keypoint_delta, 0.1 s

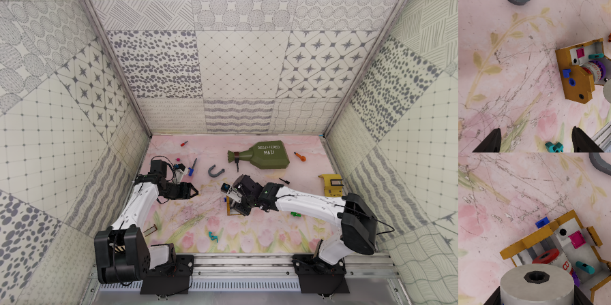R 38 769 349, -38 87 32, 43 -14 89, 53. L -169 750 381, 56 78 27, 83 -53 -20, 62. Camera 882, 0 77 63, 100 0 0

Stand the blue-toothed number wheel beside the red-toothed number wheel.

R491509493525493554478493481 L500507498501496496512497491
